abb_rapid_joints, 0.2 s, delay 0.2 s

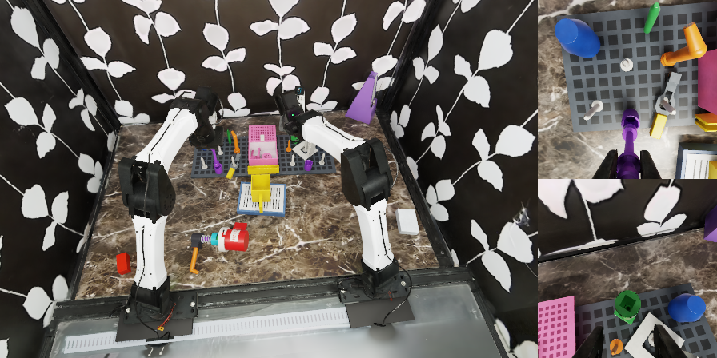R joints 22 122 103 -26 29 27, 554 -150 155, 74 -20 -64, -27 -96 0, 39. L joints -19 127 122 -69 -4 -12, 473 148 141, 28 -4 -96, -12 -99 1, 17. Camera -160 3 880, 55 -4 -84, -9 -100 -1
T_ROB_R: MoveAbsJ [21.9,122.4,102.8,-25.8,28.8,27.2], vmax, fine, tool0;
T_ROB_R: g_MoveTo 39.4;
T_ROB_L: MoveAbsJ [-19.4,126.7,122.3,-68.5,-3.8,-11.9], vmax, fine, tool0;
T_ROB_L: g_MoveTo 16.8;

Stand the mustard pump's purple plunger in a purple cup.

T_ROB_R: MoveAbsJ [21.8,122.1,102.9,-25.9,28.7,27.2], vmax, fine, tool0;
T_ROB_R: g_MoveTo 39.0;
T_ROB_L: MoveAbsJ [-19.6,126.7,118.7,-65.0,-3.7,-11.5], vmax, fine, tool0;
T_ROB_L: g_MoveTo 0.0;
